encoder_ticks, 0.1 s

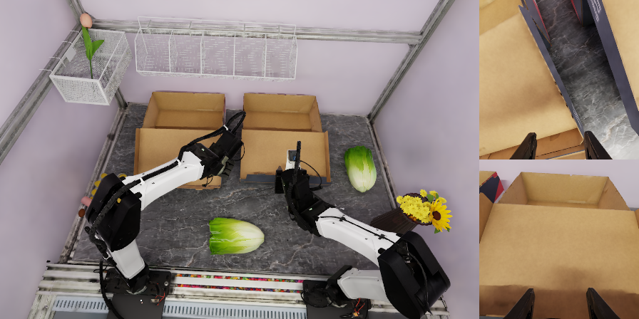R joints 38 77 35 12 31 14, 352 -147 153, 90 5 -43, 7 -100 4, 50. L joints -39 101 79 -40 -24 -12, 371 87 139, 57 4 -82, -29 -92 -24, 44. Camera -118 4 908, 55 1 -83, 5 -100 2
2475,2923,2451,2184,2397,2203,50,1600,3193,2942,1587,1779,1909,44

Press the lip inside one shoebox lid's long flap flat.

2479,3033,2362,2458,2444,2194,49,1626,3101,2844,1622,1799,2089,45
